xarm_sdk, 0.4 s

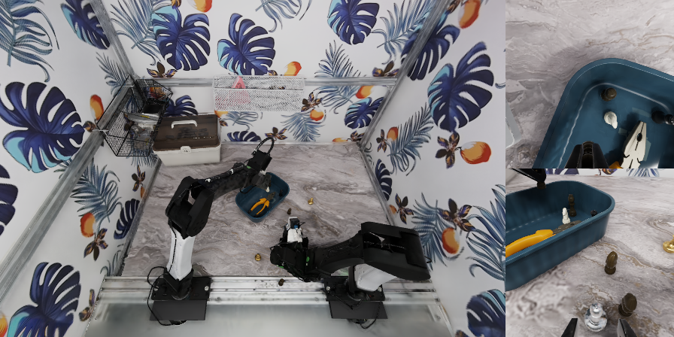R 203 -93 67, 92 4 -40, 5 -100 2, 30. L 421 16 101, 51 -23 -83, -41 -91 0, 9. Camera -140 47 875, 63 1 -78, 0 -100 -1
right.set_servo_cartesian([203.2, -93.5, 66.9, 177.8, -66.6, 4.8])
right.set_gripper_position(268)
left.set_servo_cartesian([420.5, 15.6, 100.7, -179.8, -33.8, -24.3])
left.set_gripper_position(86)

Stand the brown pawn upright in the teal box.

right.set_servo_cartesian([203.2, -93.1, 71.8, 178.9, -67.8, 3.4])
right.set_gripper_position(273)
left.set_servo_cartesian([424.4, 15.5, 96.5, -180.6, -34.0, -23.9])
left.set_gripper_position(0)
